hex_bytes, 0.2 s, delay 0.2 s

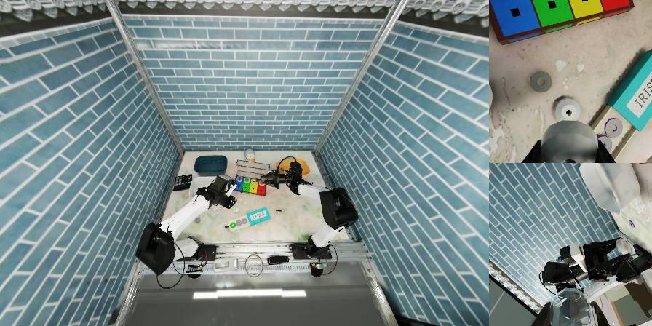R 113 691 443, -100 6 -1, 6 84 -54, 30. L -70 775 345, 41 88 26, 83 -24 -51, 40. Camera 891, 1 77 63, 100 -1 0

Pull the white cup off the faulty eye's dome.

800800800800800800CAA7207648B78C967E7F2AF2
